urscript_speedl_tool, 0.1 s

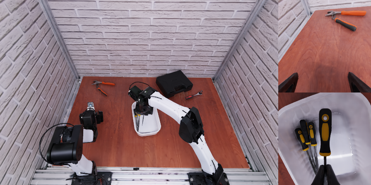R 37 798 475, 1 98 21, 99 2 -14, 4. L -305 831 490, -30 47 83, 95 19 24, 85. Camera 886, 1 78 63, 100 -1 0

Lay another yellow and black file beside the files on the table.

speedl(in_tool([0.000, 0.000, 0.000, -0.04, 0.00, -0.02]), a=5) # right
rq_move(255) # right
speedl(in_tool([0.000, 0.000, 0.000, 0.00, 0.00, 0.00]), a=5) # left
rq_move(0) # left
